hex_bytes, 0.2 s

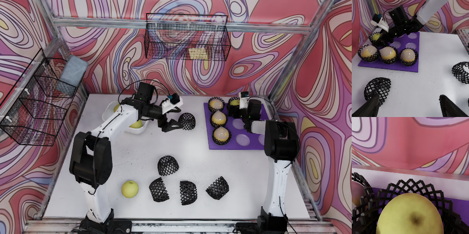R 366 833 745, -16 41 90, 99 3 17, 89. L 32 663 518, 89 45 9, 11 -2 -99, 81. Camera 886, 2 78 62, 100 -3 0

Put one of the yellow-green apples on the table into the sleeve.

8037FD8067FF8057F22D27F17FB8137F48007EE277
